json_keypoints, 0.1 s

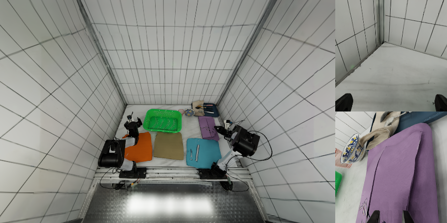R 382 -430 69, 78 44 -45, 5 -75 -66, 24. L 396 366 159, 90 38 -23, 40 -91 6, 92. Camera -130 38 901, 65 1 -76, 1 -100 0
{"right": {"points": [288.8, -483.0, 122.3, 381.2, -413.7, 83.0, 383.3, -446.7, 54.2]}, "left": {"points": [288.1, 320.4, 186.1, 418.3, 314.7, 162.4, 373.1, 417.3, 155.6]}}

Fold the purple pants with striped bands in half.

{"right": {"points": [279.2, -492.8, 139.6, 371.0, -423.0, 99.7, 373.4, -456.3, 71.1]}, "left": {"points": [288.1, 320.4, 186.2, 418.4, 314.7, 162.5, 373.1, 417.3, 155.7]}}
